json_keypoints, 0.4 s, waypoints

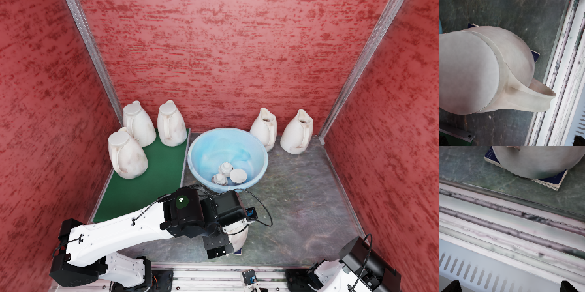R -48 -30 93, 60 28 -75, 31 -95 -11, 67. L 92 38 261, 23 -30 -92, -96 -22 -17, 89. Camera -125 66 867, 67 -3 -74, -2 -100 3
{"right": {"points": [-119.6, -64.1, 183.3, -61.3, 11.2, 98.3, -34.6, -71.2, 88.3]}, "left": {"points": [64.3, 73.8, 372.3, 40.0, 25.4, 252.2, 144.3, 49.8, 270.5]}}

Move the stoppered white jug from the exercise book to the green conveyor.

{"right": {"points": [-59.7, -95.9, 204.2, -9.0, -23.8, 111.6, 20.7, -106.7, 105.4]}, "left": {"points": [40.1, 83.7, 373.1, 32.8, 8.7, 264.8, 126.2, 65.8, 274.7]}}
